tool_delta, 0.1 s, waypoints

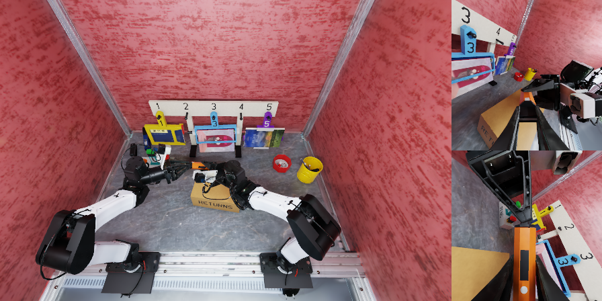R -93 657 449, -78 20 60, 23 -80 56, 28. L -158 631 436, 93 3 37, 34 -44 -83, 25. Camera 881, 0 77 63, 100 0 0

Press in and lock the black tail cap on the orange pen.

R495496500502498502472 L497498499500499501475
